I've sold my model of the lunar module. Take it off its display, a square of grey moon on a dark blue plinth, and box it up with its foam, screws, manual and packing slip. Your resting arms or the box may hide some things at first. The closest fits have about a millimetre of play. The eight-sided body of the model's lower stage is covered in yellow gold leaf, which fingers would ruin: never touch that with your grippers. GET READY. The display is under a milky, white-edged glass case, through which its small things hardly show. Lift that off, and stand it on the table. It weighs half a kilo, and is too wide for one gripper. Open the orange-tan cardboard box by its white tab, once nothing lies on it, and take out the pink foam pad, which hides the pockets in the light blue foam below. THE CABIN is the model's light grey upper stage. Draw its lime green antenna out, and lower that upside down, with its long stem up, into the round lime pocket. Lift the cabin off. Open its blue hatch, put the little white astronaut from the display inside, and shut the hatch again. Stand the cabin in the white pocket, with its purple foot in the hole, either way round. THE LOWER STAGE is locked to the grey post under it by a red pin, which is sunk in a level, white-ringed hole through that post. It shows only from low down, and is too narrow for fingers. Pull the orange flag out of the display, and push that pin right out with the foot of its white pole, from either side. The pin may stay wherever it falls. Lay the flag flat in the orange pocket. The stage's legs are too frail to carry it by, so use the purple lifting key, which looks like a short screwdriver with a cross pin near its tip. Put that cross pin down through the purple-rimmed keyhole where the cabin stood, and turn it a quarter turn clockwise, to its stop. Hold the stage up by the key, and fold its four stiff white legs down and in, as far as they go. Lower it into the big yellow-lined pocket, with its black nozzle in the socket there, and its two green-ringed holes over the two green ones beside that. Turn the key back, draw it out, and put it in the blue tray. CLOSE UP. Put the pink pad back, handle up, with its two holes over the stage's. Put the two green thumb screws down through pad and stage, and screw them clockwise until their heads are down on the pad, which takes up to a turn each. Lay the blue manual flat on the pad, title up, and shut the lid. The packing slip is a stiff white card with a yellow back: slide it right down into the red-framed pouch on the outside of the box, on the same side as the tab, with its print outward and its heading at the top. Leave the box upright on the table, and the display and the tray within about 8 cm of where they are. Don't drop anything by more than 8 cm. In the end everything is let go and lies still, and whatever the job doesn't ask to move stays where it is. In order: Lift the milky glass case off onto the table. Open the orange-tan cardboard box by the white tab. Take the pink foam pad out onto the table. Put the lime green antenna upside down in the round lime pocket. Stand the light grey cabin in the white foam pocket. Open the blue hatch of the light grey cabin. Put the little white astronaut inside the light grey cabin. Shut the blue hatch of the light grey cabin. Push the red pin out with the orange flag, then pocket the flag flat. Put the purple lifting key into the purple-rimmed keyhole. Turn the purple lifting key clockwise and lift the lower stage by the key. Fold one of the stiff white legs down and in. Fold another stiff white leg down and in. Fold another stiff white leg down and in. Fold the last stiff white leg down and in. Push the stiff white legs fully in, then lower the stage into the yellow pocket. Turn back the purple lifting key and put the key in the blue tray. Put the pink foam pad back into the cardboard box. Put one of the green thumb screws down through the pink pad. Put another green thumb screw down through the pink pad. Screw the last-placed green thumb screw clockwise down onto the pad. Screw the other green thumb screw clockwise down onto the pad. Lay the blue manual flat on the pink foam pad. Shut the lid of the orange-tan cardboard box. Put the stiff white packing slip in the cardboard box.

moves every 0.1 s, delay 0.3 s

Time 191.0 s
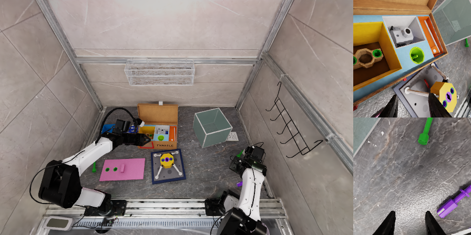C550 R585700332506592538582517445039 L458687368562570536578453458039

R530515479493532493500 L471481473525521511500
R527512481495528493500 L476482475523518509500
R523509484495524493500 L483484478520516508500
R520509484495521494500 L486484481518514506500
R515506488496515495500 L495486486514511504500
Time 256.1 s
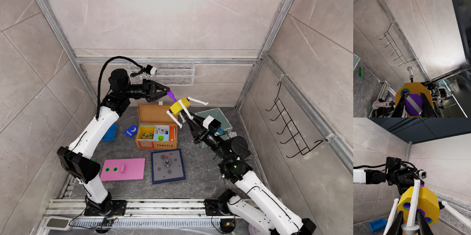C550 R511601341429461558568480570019 L494595372600497498496412453018

R501493493497503498505 L504507515502495500490
R505491492499503499500 L504508515502495500490
R511495489 L504508515501495500490
R515499486 L504508513500496500490
R520501481500503496500 L503508511499497500490
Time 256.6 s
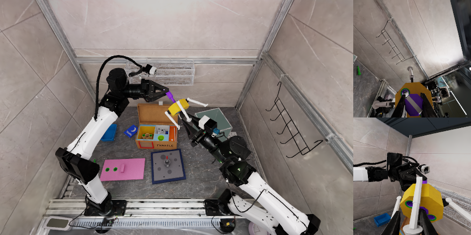C550 R508601339429469563569483570027 L494593370600496495495412452018

R520506480498505490500 L503507508
R518509482495507483500 L502506505
R519508483494510479500 L501505502
R519509493487508488500 L501504500
R521513502480506498500 L501503499
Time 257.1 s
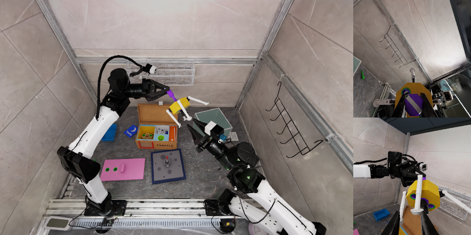C550 R514602333430472566571481568028 L494594373600496500496413450018

R523515514472502513505 L500502498
R521511517466497526505 L500502498
R515506514464491536505 L500501498
R506503509464485542500 L500499497
R500503508463483544500 L500498497
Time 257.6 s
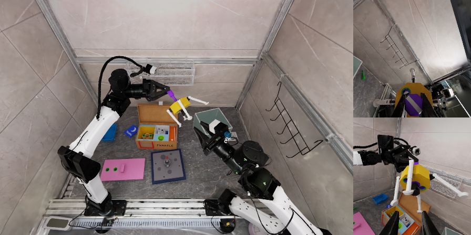C550 R522607335437490577577491563031 L494595374600496500497413451018

R498503509463482546500 L500499497
R499501509464483546505 L500499498
R501499510465484546505 L500499498
R502496510466485546505 L500499498
R502495510466486546500
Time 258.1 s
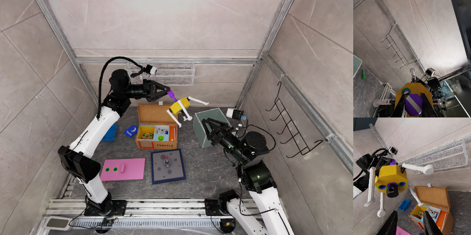C550 R530611346438495578564555554035 L495596374600496500497413451018

R498492503477488533500
R495489496488490520500
R493486490498492510500
R494487491501494505500
R495489492503496503500
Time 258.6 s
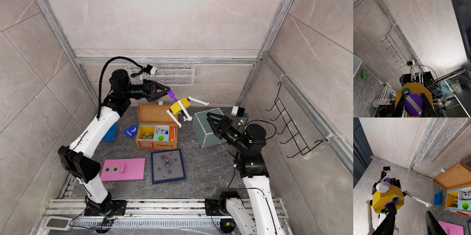C550 R535614354434496575521595523041 L495596374600496500497413451018

R497490493503497501500
R498492495503498500500
R498494496
R499494497
R500495498
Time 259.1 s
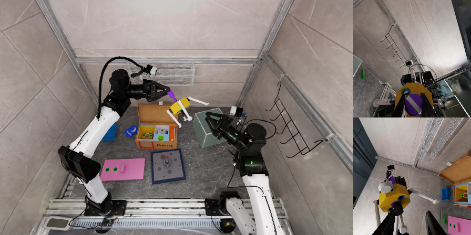C550 R534613353431494572513597521041 L495596374600496500497413451018

R500495498
R500496499
R500496499
R501497499
hold
hold
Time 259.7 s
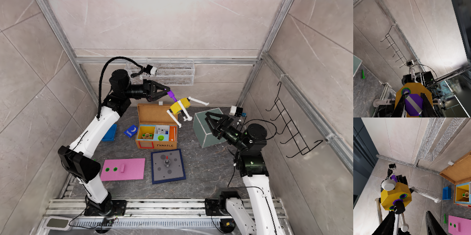C550 R533612353430493571512597522041 L495596374600496500497413451018

hold
hold
hold
hold
hold
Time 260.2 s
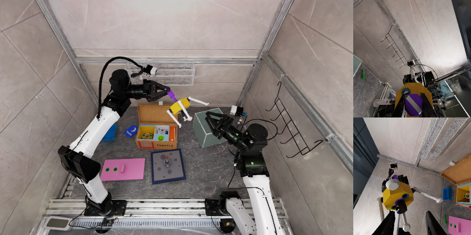C550 R533611352430492571513596523041 L495596374600496500497413451018

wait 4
R503494507501503499500
R507487513502505498500
R505483516503506498500
R503487521502506498500
R498494524499505499500
R493495523499504500500
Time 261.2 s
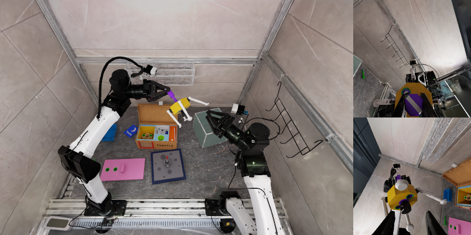C550 R534607352430490571514595527041 L495596374600496500497413451018

R492495520499503500500
R493495518499503500500
R498496512500503500500
R500496507501503500500
R501500504500503500495
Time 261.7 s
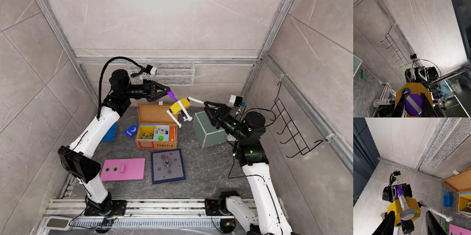C550 R531604361432492573516595526041 L495596374600496500497413451018

R501501504500502500495
R500501503500502501495
R500501503500501501495
R500501503500501501495
R501501502500501500495
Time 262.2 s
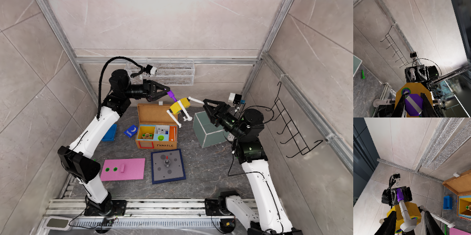C550 R531603362433492574517595526036 L495596373600496500497413451018

R500501502500500500495
R500501502500500500495
R500501501500500500495
R500501500500500500495
R500500500500500500495
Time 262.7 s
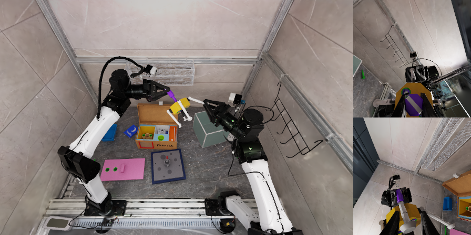C550 R531603363434492575517595525028 L495596373600496500497413451018

R500501500500500500495
R500501500500500500495
R500501500500500500495
R500501500499500500495
R500502500499500500495
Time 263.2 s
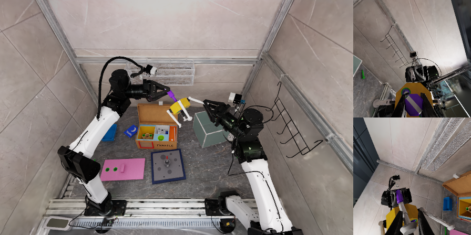C550 R531603363434491575517595526020 L495596373600496500497413451018

R500501500499500500495
R500501500499500500508
hold
hold
hold
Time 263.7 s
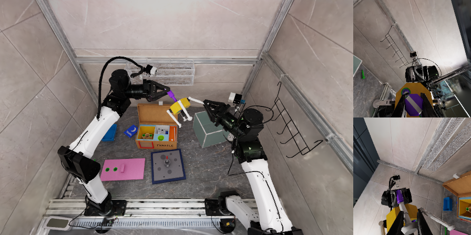C550 R531603363434491575517595526018 L495596373600496500497413451018

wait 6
R498503497498498503500
R496504494496497505500
R494506492495495507500
R492506489494494509500
R488509485495497509500
R484512481496499508500 L499499502
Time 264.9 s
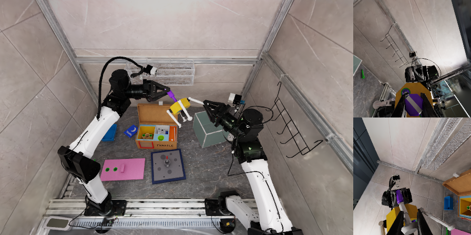C550 R531603363434492575515596524018 L495596373600496499496413451018

R479514478498503507500 L499498503
R475515478499506505500 L499498504
R473514482500510505500 L499498504
R476511488501515505500 L500498504
R487509496501513502500 L500499504
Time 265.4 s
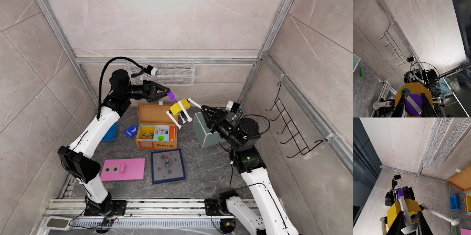C550 R527606357439489578507598519018 L495596372600497497496413452018

R496505501502508500500 L500499505
R500505504502504498500 L501499506500497500490
R499505504 L500499506
R498505503 L500499505
R496506502 L500500504
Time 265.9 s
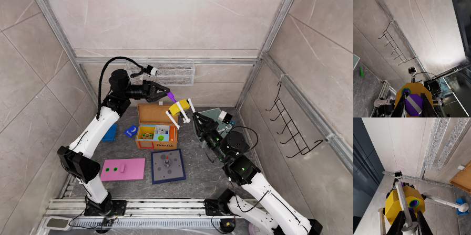C550 R520608351449485585503598519018 L495596372600497497495413452018

R496507501 L500501503
R496507501 L500501503
R496506501 L500501503
R496506500 L501501502
R496507500498498498500 L501502503
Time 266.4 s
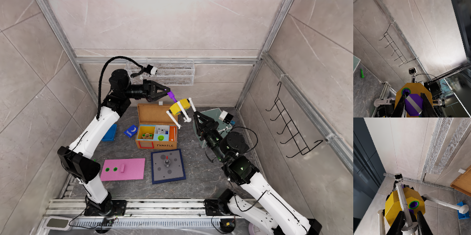C550 R521608351451483586503598521018 L495595372600496498496413450018

R496507500498498498500 L501502503
R496506500498498498500 L501502503
R496506500498498498500 L500502502
R496506500498498498500 L500502502
R496506500 L500501502
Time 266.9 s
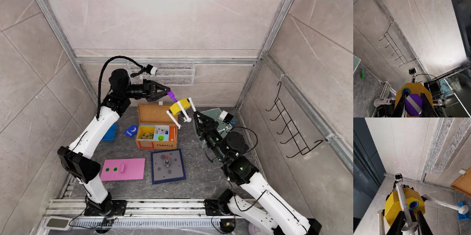C550 R521607352451483586504598522018 L495595372600497498496413451018

R499502504
R502499509
R504495512
R505490513 L499498497
R506487513 L499497494
R508485513 L500497491501504500490
R508485510500500503514 L500497490501504500490
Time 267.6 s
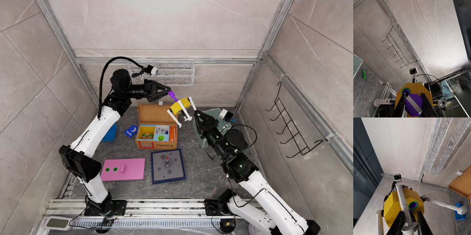C550 R522608355450485586506598520018 L495596375600497501498412452018

R509484509501501504507 L501498488502506500490
R511481503502502505506 L501498487502506500490
R513478499504502506500 L501498487502506500490
R517484491503503506500 L501499488502506500490
R520488484503504506500 L501499489502505500490
